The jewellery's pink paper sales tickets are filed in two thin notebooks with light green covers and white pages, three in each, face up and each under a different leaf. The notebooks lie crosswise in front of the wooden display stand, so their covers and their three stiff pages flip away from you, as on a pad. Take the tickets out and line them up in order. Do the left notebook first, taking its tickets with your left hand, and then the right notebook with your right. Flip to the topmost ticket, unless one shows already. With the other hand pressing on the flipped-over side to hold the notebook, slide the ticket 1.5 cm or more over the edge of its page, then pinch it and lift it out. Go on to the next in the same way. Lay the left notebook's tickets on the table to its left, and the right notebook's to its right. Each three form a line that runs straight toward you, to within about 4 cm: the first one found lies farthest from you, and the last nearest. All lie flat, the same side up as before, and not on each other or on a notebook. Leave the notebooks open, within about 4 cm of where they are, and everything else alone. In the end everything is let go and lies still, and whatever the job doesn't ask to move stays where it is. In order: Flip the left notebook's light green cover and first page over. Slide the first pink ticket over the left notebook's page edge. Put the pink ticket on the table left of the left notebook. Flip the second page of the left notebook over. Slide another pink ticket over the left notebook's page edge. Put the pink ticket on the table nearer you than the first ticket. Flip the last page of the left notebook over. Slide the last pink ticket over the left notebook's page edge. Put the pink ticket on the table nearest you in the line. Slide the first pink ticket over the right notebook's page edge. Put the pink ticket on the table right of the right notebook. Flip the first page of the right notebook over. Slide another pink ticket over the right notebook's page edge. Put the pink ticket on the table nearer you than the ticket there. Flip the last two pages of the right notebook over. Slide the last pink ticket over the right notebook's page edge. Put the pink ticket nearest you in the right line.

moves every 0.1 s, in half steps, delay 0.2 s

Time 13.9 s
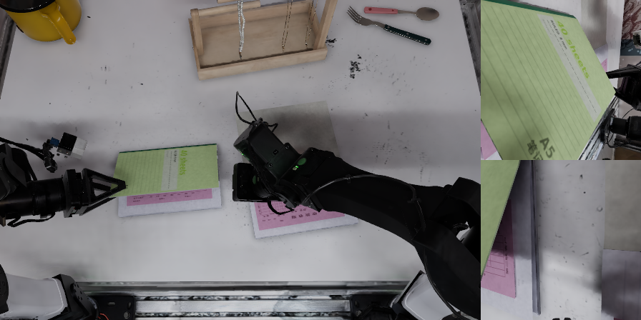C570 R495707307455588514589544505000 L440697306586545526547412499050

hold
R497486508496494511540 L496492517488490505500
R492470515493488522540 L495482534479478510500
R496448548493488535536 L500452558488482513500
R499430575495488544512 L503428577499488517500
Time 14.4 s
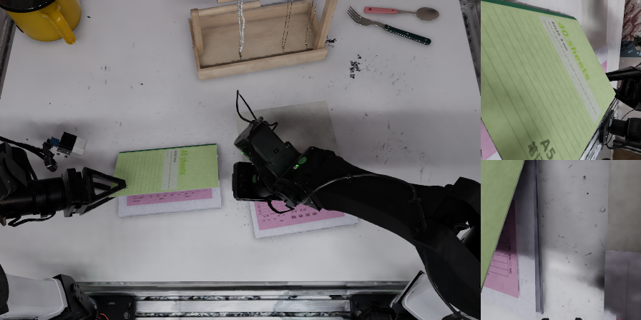C570 R495706308453587513588547505025 L441696307585546526547412502050

R495438602496488548506 L495430610503492513500
R489454618498488549500 L485442632502494511500
R483500621494486542500 L477476644499494508500
R481530619490486535500 L477506644498494507500
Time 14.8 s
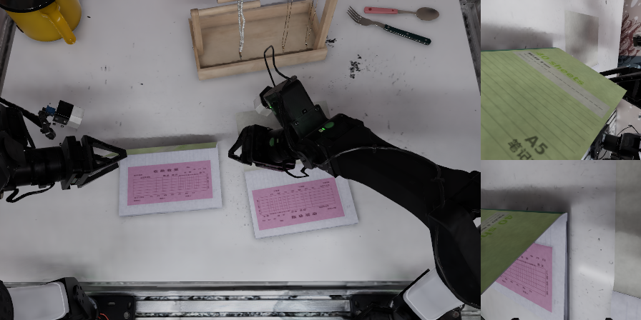C570 R497695324436576513577564503049 L442684320582549530551414502050

R481536604491488529500 L478534622498494510500
R482530589495490525500 L477546607499494514500
R486518560499490520500 L486546554499492520500
R488514542502492514500 L494546508498492525500
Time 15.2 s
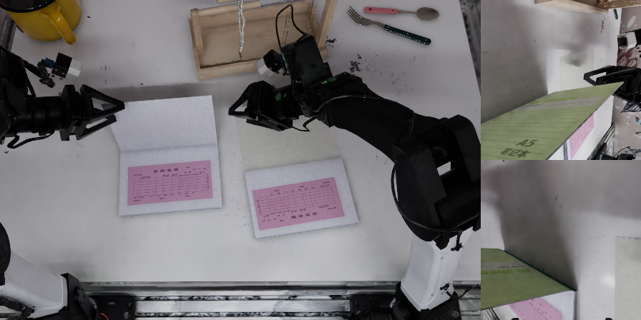C570 R496699347424564509564577499049 L440683343581551531552415503050

R490514516499492508500 L508542445496488535500
R494514502500494506500 L514536406495484544500
R495516497500494503500 L523526398500478552500
R496518495498494501500 L526524411504470557500
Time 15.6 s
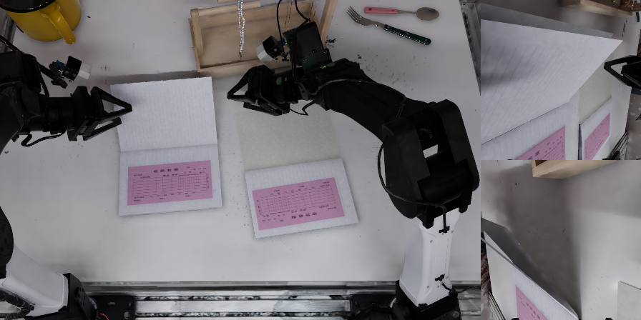C570 R495698353421560509560580500049 L442690339575559530560420507050

R496520495 L554538437507470557500
R496518495 L577548457506470556500
R498518494 L601554482506476553500
R499512496 L608554499508478549500
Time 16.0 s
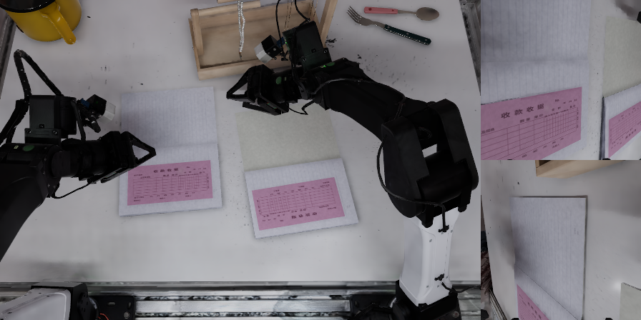C570 R494699353420560508560580501049 L454693319559575531577437508050

R499504498 L605552520508482543500
L604546537509484537500
L590528555514484528500
L578518557515486521500
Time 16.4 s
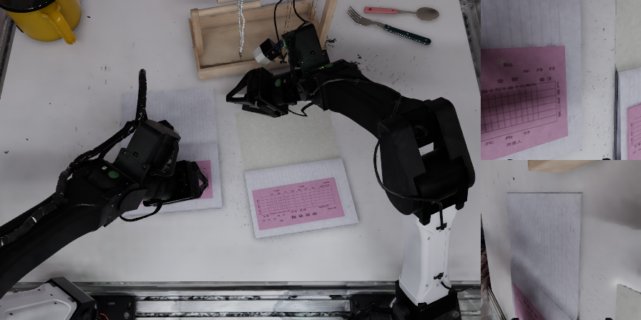C570 R494700352420559506560580501049 L479704309539589523591459504050

L552512548516488515500
L534508539513490512500
L510504533512490508500
L499502530511490506500
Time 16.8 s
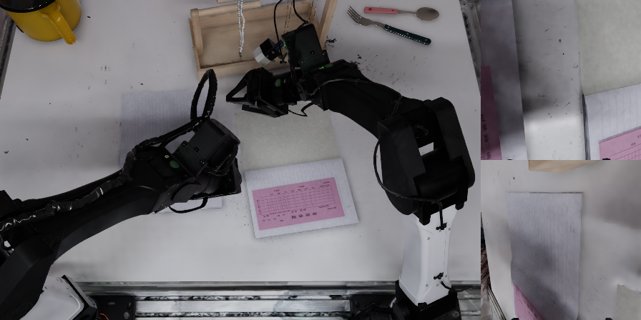C570 R494700352420559506560580501049 L490706313533591525593465504050

L494502526511492506500
L492502525511492506500
L494502524510492505500
L494502524510492505500
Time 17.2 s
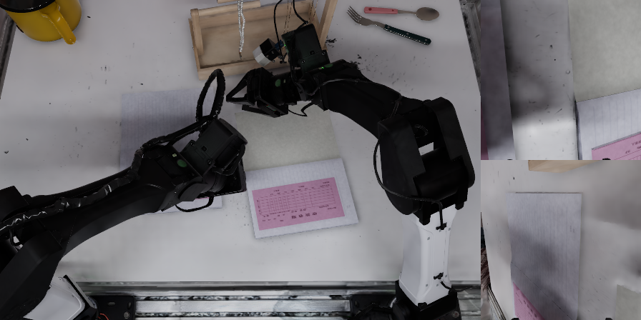C570 R494700352420559506560580501049 L492706314532591527594465504050

L496502522507494505500
L499500517505496503500
L499498511
L500498506
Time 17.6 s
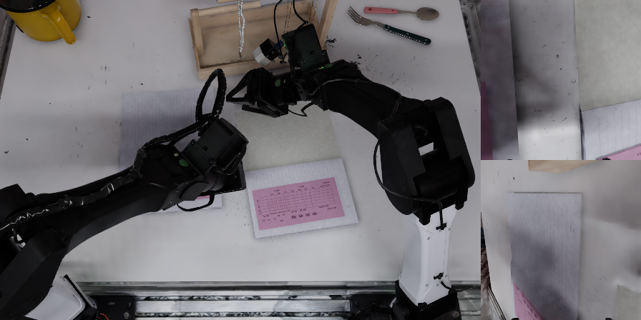C570 R494700352420559506560580501049 L491707316529591530594468506050

hold
hold
hold
R483506504499504498500 L498508501502500499500
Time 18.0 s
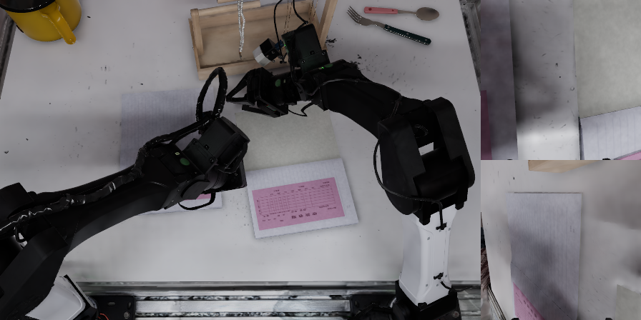C570 R494700352420559506560580501049 L491707317529591531594468506050

R465512509498508494500 L496516501503500497500
R433518511498508491500 L494526500
R402520503499504490500 L492538494
R392514498503500492500 L485538489
R402512500505500493500 L481536484495502504500
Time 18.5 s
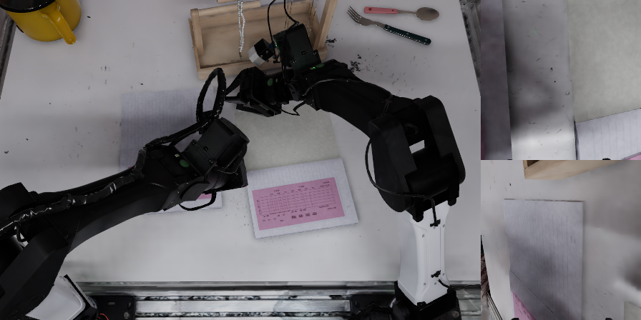C570 R486703354421561507561579500049 L492708318531589533594466505050

R440518507505504496500 L483526486
R468524512504506499500 L487518491
R489532512506506500500 L488514492
R495534515508506501500 L488516492
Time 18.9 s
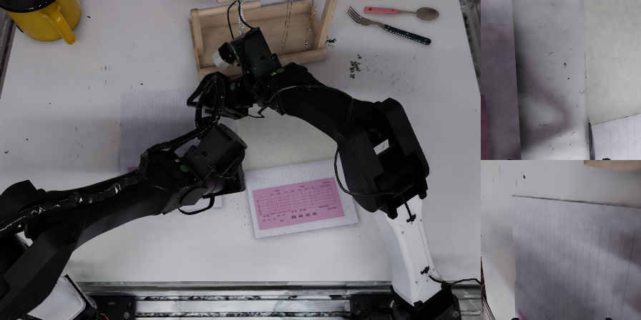C570 R473705353422562506562578503049 L491711317530590532594466505050

R506556498504504499500 L488516489
R520578480499504496500 L488516489
R526582472495504494500 L488514489
R531586468490504488500 L488514489
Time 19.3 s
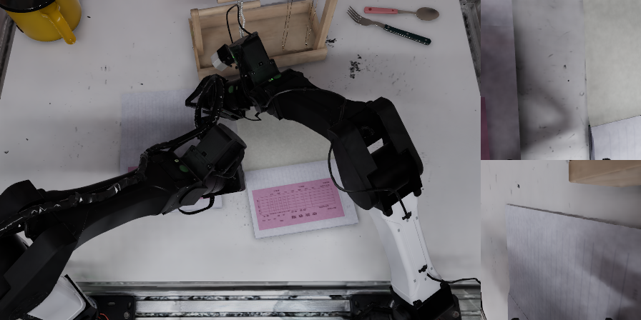C570 R472708354420559508560580506049 L491711317531589533594466505050

R532586467484506482500 L490512488495502504500
R532586467480508477500 L490512488495500504500
R535586467479508476500 L490512488495500504500
R535586467478508474500 L488512486494500505500
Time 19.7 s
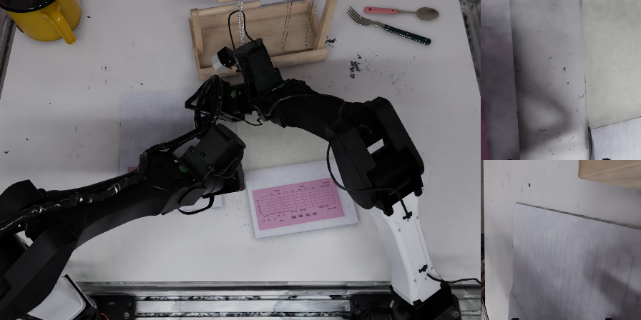C570 R471709354416553510554583511049 L491711318531589533594466505050

R535586467478508474500 L488512486494500505500
R535586467478508474500 L488512486494500505500
R535586467478508474500 L488512486494500505500
R535586467478508474500 L488512486494500505500
R535586467478508474500 L483510493495502504500
R535586467478508474500 L476510500495504504500
R535586467478508474500 L461510497495504504500
R535586467478508474500 L447510490494504505500
R535586467478508474500 L438510480494504508500
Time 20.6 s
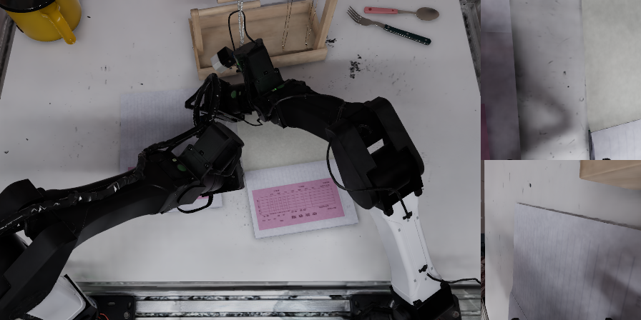C570 R471709354416553510554583512049 L490711319532588534593464504050

R535586467478508474500 L434512472492504509500
R535586467478508474500 L435512471491504508500
R535586467478508474500 L438512471491502508500
R535586467478508474500 L450512472491500508500
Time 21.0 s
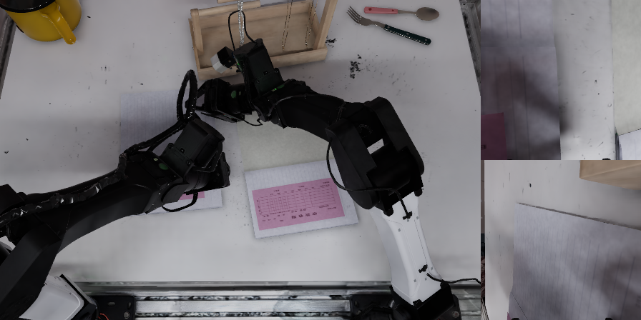C570 R471709354416553510554583512049 L482711319532588535593464504050

R535586467478508474500 L464514470489500509500
R535586467478508474500 L471502464485502510500
R535586467478508474500 L473492457482500513500
R535586467478508474500 L490460464487508500500
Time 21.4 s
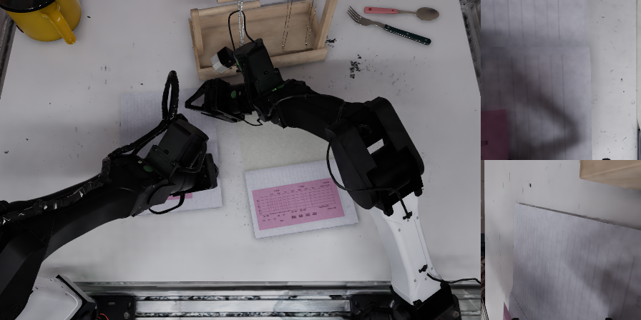C570 R471709354416553510554583512049 L477711319531588535593465505050

R535586467478508474500 L510430478495514488500
R535586467478508474500 L496422480500524466500
R535586467478508474500 L475424480502532451500
R535586467478508474500 L420444463502532441500
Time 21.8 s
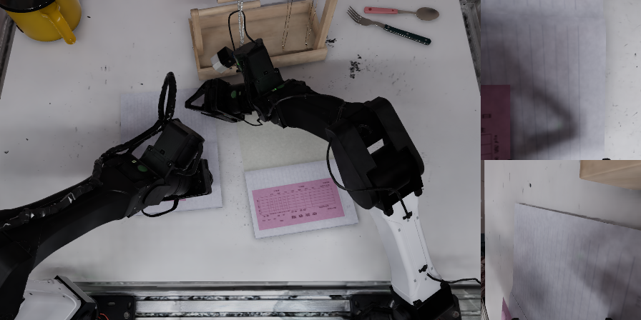C570 R471709354416553510554583512049 L475708315532590529594465504050

R535586467478508474500 L393458447499534435500
R535586467478508474500 L381460444505530432500
R535586467478508474500 L383452447512530429500
R535586467478508474500 L388464462515524434500
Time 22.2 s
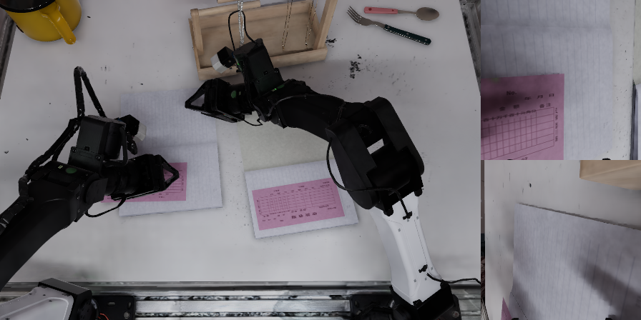C570 R471709354416553510554583512049 L453702313557577528580440504050

R535586467478508474500 L393478477515516437500
R535586467478508474500 L415484494514512446500
R535586467478508474500 L430486502515508453500
R535586467478508474500 L459484501514506464500
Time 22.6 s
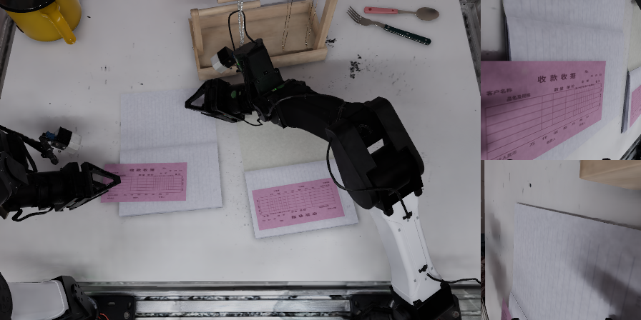C570 R471709354416553510554583512049 L429704311575560529561421507050

R535586467478508474500 L474482504511502472500
R535586467478508474500 L494476502507500481500
R535586467478508474500 L504470505505500485500
R535586467478508474500 L511470504502498487500
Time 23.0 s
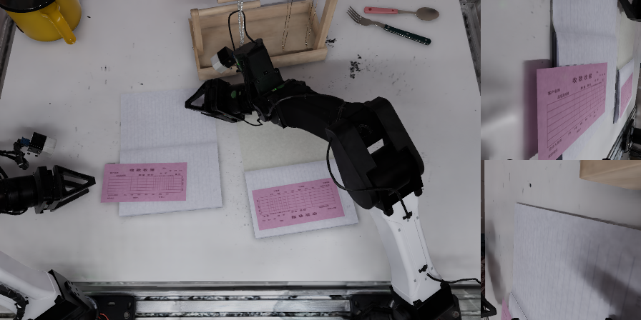C570 R471709354416553510554583512049 L421707311581550529552414503050

R535586467478508474500 L511472504502498487500
R535586467478508474500 L511474504500498487500
R535586467478508474500 L510474502500498487500
R535586467478508474500 L508478503499498490500
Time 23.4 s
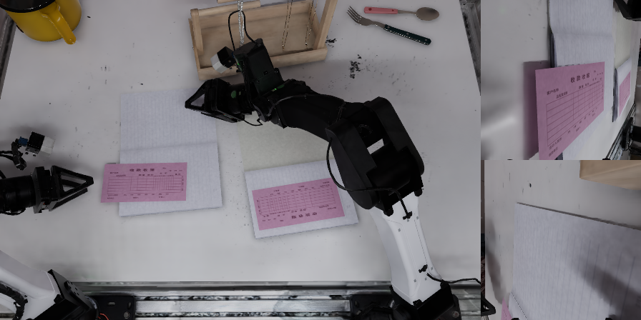C570 R471709354416553510554583512049 L421706311582549530551414501050

R535586467478508474500 L507484502499498493500
R535586467478508474500 L506492500
R535586467478508474500 L502496499
R535586467478508474500
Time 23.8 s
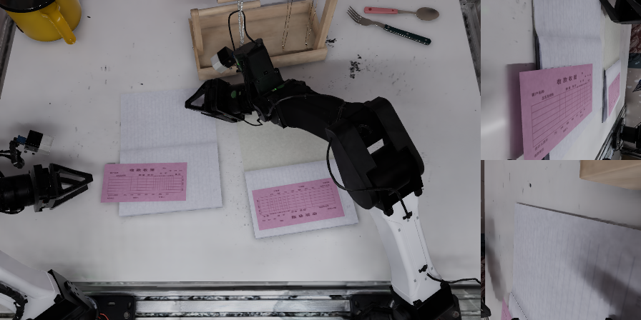C570 R471709354416553510554583512049 L422703312584545531547412502050

R535586467478508474500
R535586467478508474500
R535586467478508474500
R535586467478508474500 L503512503
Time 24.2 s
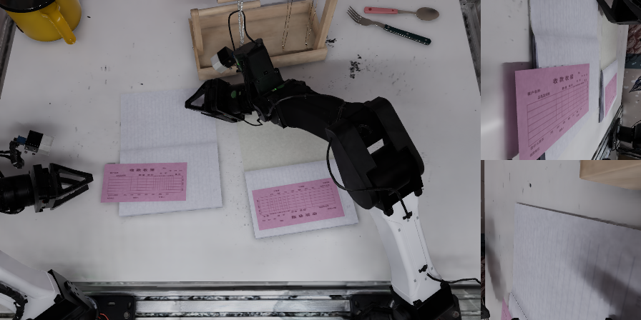C570 R471709354416553510554583512049 L423703312584545531546411502050

R535586467478508474500 L507522508
R535586467478508474500 L508536512
R535586467478508474500 L512546514
R535586467478508474500 L516544510
R535586467478508474500 L518538508
R535586467478508474500 L519524510
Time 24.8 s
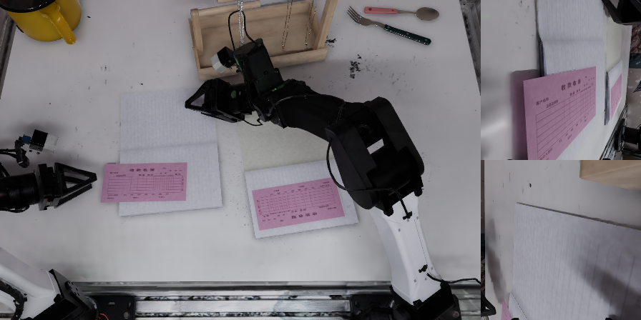C570 R471709354416553510554583512049 L424707313584545530547412501050

R535586467478508474500 L519518507
R535586467478508474500 L521512506
R535586467478508474500 L521508506
R535586467478508474500 L521504506
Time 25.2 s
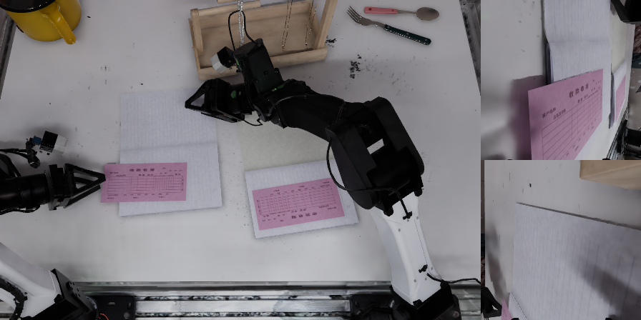C570 R471709354416553510554583512049 L427710314584545529547412502050

R535586467478508474500 L519500507
R535586467478508474500 L518500508
R535586467478508474500 L518500508
R535586467478508474500 L509500508
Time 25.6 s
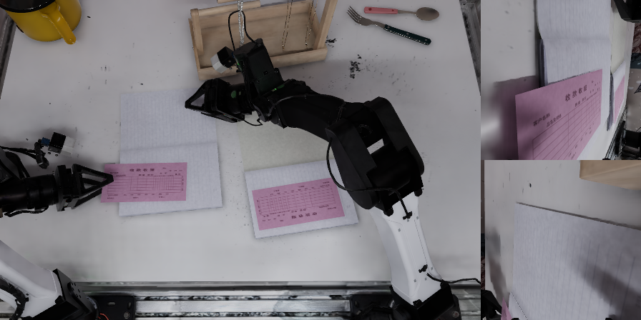C570 R471709354416553510554583512049 L431710314584545529546411503050

R535586467478508474500 L504500507
R535586467478508474500 L500500506
R535586467478508474500 L501500504
R535586467478508474500
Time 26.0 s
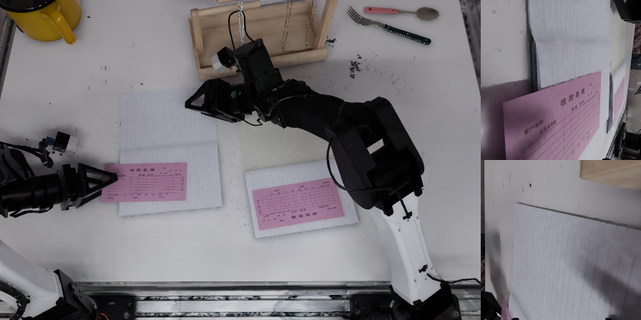C570 R471709354416553510554583512049 L432710314584545530546411503050

R535586467478508474500
R535586467478508474500
R535586467478508474500
R535586467478508474500
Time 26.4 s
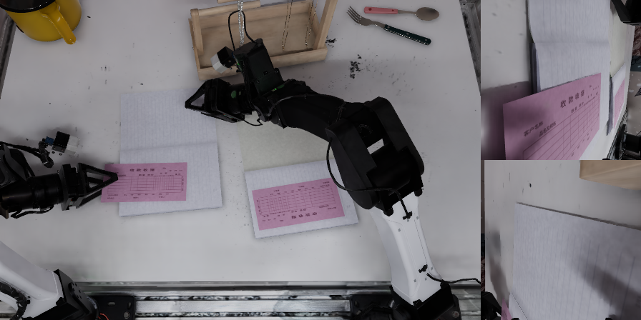C570 R471709354416553510554583512049 L432710315584545531547412503050

R535586467478508474500
R535586467478508474500
R535586467478508474500
R535586467478508474500 L499498498499500498460
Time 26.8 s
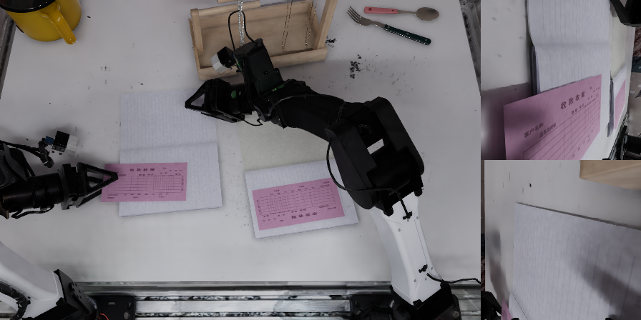C570 R471709354416553510554583512049 L432710315584545531547412502050

R535586467478508474500 L497496497499500498460
R535586467478508474500 L495496497499500498469
R535586467478508474500 L495494497499500498489
R535586467478508474500 L493492498
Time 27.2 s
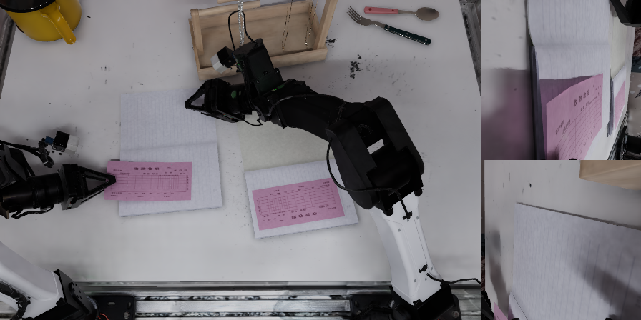C570 R471709354416553510554583512049 L432710315584545531547412502006

R535586467478508474500 L492492499
R535586467478508474500 L489492502
R535586467478508474500 L489492502498500501500
R535586467478508474500 L490484501491496505500
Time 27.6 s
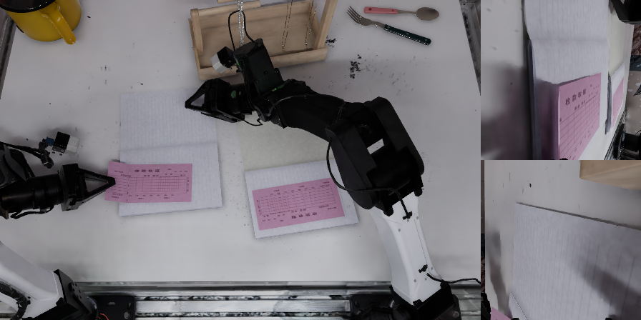C570 R471709354416553510554583512049 L432709314584545530546411503000

R535586467478508474500 L489478499484490512500
R535586467478508474500 L497442487481492530500
R535586467478508474500 L505414472480494544500
R535586467478508474500 L505392475485498556500
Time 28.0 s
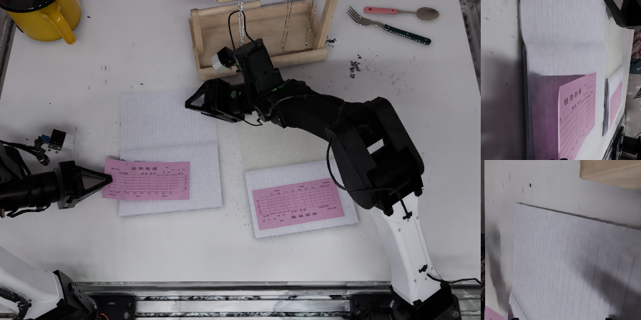C570 R471709354416553510554583512049 L431705315581549533551414505000

R535586467478508474500 L495390485486500560500
R535586467478508474500 L466406532494500561500
R535586467478508474500 L447426564498500559500
R535586467478508474500 L421468589493498556500
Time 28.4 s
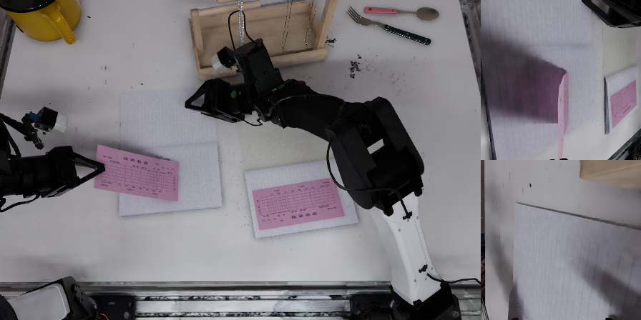C570 R471709354416553510554583512049 L433686315567566533570429500000

R535586467478508474500 L404502604489498554500
R535586467478508474500 L390524614485496553500
R535586467478508474500 L385526618486498554500
R535586467478508474500 L388516621493502553500
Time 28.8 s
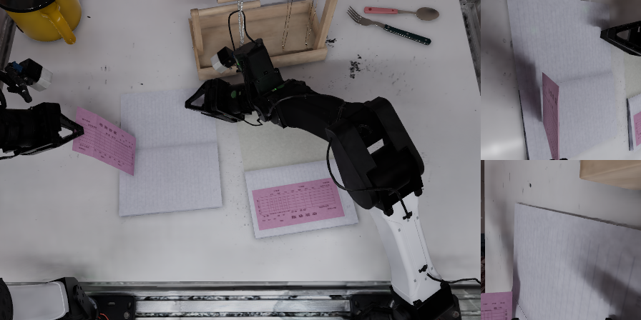C570 R471709354416553510554583512049 L423677330549580533586448499000

R535586467478508474500 L392510623495504552500
R535586467478508474500 L388516612500504558500
R535586467478508474500 L382524605502502564500
R535586467478508474500 L380550572503500571500
